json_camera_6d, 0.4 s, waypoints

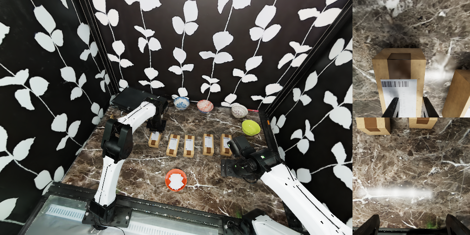R 250 242 656, 1 45 89, 99 12 -7, 80. L -111 89 878, -2 62 79, 99 12 -8, 31. Camera 797, 3 -64 -77
{"right": {"position": [0.250, 0.242, 0.656], "rotation": [0.139, -0.884, 0.447, 0.990, 0.122, -0.068], "gripper": 0.080}, "left": {"position": [-0.111, 0.089, 0.878], "rotation": [0.145, -0.776, 0.614, 0.989, 0.125, -0.076], "gripper": 0.031}}

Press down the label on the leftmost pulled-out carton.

{"right": {"position": [0.303, 0.234, 0.660], "rotation": [0.083, -0.937, 0.339, 0.997, 0.077, -0.030], "gripper": 0.080}, "left": {"position": [-0.110, 0.056, 0.840], "rotation": [0.143, -0.832, 0.536, 0.989, 0.107, -0.098], "gripper": 0.035}}
